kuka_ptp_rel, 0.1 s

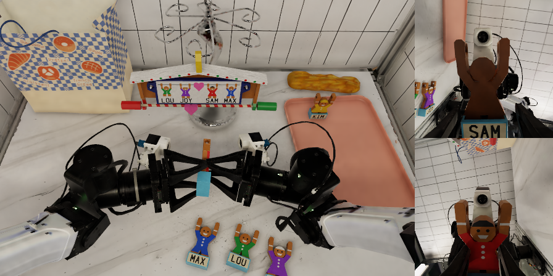R joints 29 94 30 66 -47 101, 279 -9 193, 24 97 1, -17 6 -98, 35. L joints -29 82 30 45 48 -93, 258 13 202, 21 -97 -9, 17 -5 98, 64. Camera 4 5 714, 56 -1 -83, -1 -100 1

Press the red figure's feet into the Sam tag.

R: PTP_REL {A1 0.04, A2 -0.07, A3 0.01, A4 0.05, A5 0.01, A6 0.03}
R: GRIP(0.0)
L: PTP_REL {A1 1.82, A2 -2.50, A3 -0.29, A4 -3.22, A5 1.83, A6 0.65}
L: GRIP(64.2)
